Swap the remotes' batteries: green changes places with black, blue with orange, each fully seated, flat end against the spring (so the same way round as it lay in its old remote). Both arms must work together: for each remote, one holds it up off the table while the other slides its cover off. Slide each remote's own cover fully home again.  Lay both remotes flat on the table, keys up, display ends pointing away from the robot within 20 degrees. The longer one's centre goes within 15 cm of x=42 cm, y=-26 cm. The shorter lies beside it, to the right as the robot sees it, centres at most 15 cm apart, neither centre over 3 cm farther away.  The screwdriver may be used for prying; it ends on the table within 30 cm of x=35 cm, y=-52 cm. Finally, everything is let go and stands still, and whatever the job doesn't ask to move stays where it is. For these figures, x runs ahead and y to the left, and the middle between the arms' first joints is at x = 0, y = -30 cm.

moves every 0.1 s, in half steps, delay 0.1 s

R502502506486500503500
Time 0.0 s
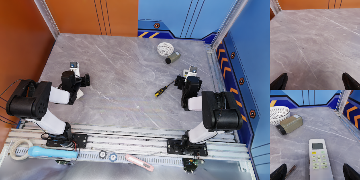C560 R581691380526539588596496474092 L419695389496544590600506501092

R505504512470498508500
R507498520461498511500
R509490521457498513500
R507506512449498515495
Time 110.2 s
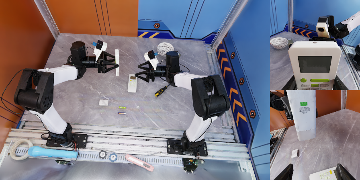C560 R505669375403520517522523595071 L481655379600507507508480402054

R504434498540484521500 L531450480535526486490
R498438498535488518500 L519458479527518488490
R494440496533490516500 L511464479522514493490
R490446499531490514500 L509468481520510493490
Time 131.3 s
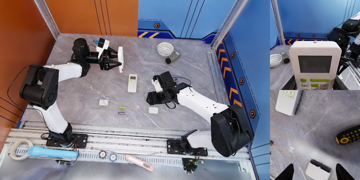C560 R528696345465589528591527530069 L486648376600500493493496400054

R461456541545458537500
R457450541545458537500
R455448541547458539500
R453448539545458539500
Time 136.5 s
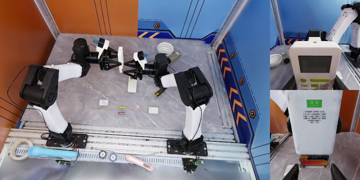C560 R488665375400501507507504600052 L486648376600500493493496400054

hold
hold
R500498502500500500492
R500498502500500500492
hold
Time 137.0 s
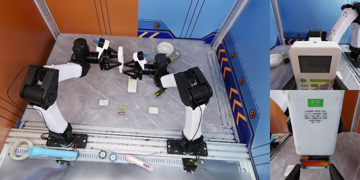C560 R487665375400501507507504600044 L486648376600500493493496400054

hold
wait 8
R498500500500502500500
R494500500
R494500500
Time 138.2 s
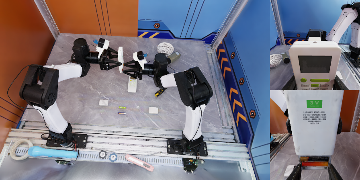C560 R487665376400501507507504600044 L486648376600500493493496400054

R496500500
hold
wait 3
R498498500502502500495
R496498500502502500495
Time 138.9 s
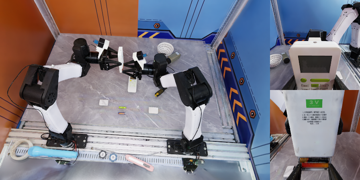C560 R487665376400501507507504600043 L486648376600500493493496400054

R496498500500502500494
R498498500500502500495
R498498500500502500495
R498498500502502500507
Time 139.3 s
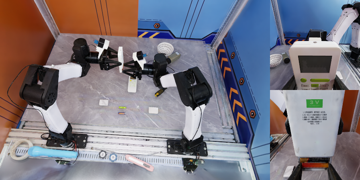C560 R487665376400501507507504600042 L486648376600500494494496400054

R498500496
R497498490
R497500490
R499500490
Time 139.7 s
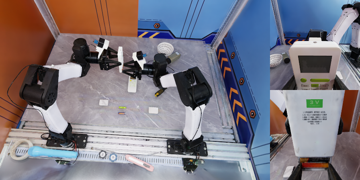C560 R486665376400501508508504600042 L486648376600500494494496400054

R501500490500506500500
R503500490500512500500
R503500490500518500500
R505498490500520498500
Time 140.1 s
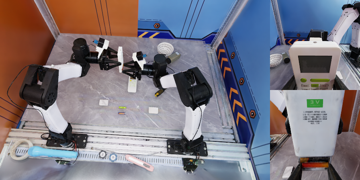C560 R486665376401501511511504599042 L486648376600500493493496400054

R505498492500522498500
R505498492500522498500
R503498492502516500500
R503498492502508500500
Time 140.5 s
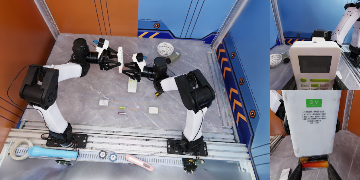C560 R487665375402502521521504598042 L486648376600500493493496400054

R506498494
R508498495
R512498497
R516498499
R522498499
R526498496
R530498496
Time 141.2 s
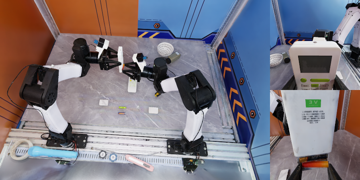C560 R487665376403502524524504597042 L486648376600500494494496400054

R526498492
R519498489
R513496485 L496502500
R511496485
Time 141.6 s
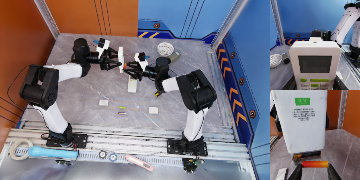C560 R490665377403502525525505597042 L486648376600500493493497400054

R511496485
R511496485
R511492487
R507486491506498502500
R504484496506498502500
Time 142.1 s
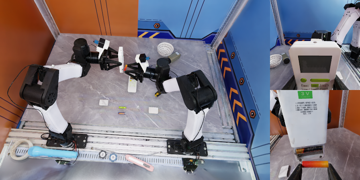C560 R491666376403503524524506597042 L486648376600500493493497400054

R500488498
R500494500
hold
hold
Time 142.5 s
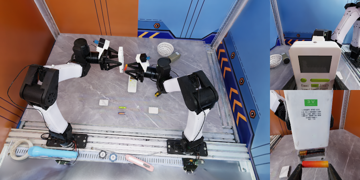C560 R491665375403502523523504597042 L486648376600500493493497400054

R519516485489502491500
R536536469479502483500
R538540465475500482500
R535554462468504476500
R533570454460508473500
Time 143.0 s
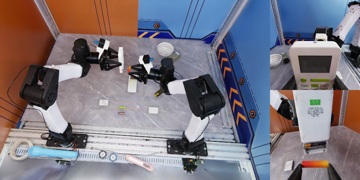C560 R496665372403508525525507597042 L486648376600500493493496400054

R533578448452516467500
R533574452452522465500
R529572456452528465500
R527578454452530465500
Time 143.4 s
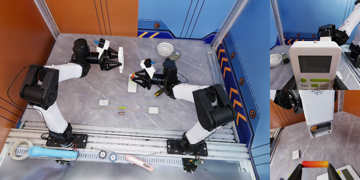C560 R501670365407523529534518592042 L486648376600500493493496400054

R523582450449532463500
R523580452449534463500
R525576454449536463500
R527574454449538463500
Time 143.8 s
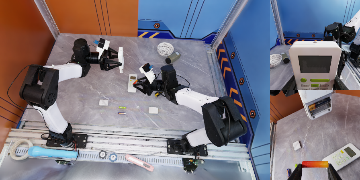C560 R504676358417542536549527583042 L486648376600500493493496400054

R527574454449538463500
R527572452451538463500
R527566454451540463500
R523558458455540463500
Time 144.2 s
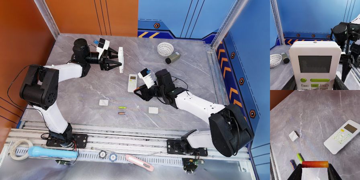C560 R506684349432564537567533566042 L486648376600500493493496400054

R520546463458540465500
R516536467462540467500
R514534467462540467500
R514538465460540465500
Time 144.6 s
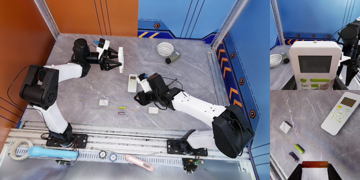C560 R507688343448578534581532549042 L486648376600500493493496400054

R512542463457542463500
R511542461457542461500
R513540459459542461500
R513540459459540461500
